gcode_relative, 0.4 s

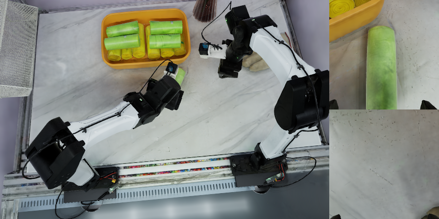R 350 -211 113, 6 15 -99, 96 -29 2, 77. L 283 -5 99, 58 -33 -75, -48 -87 0, 78. Camera -45 31 909, 30 -2 -95, -9 -100 -1

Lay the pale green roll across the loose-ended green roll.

T1 G91 G1 X0.3 Y-0.3 Z0.1 A0.0 B0.0 C0.0 S77.5
T2 G91 G1 X0.6 Y-0.2 Z0.3 A-0.1 B-0.1 C0.4 S78.2
